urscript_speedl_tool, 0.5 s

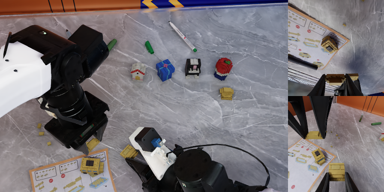R -4 617 252, -70 42 58, 64 0 77, 26. L -93 586 270, 18 97 -13, 65 -2 76, 34. Camera 703, 2 84 54, 100 -2 0

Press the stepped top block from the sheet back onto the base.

speedl(in_tool([0.000, 0.000, 0.000, 0.00, 0.00, 0.00]), a=5) # right
rq_move(255) # right
speedl(in_tool([-0.037, 0.075, 0.000, -0.02, -0.02, 0.01]), a=5) # left
rq_move(191) # left
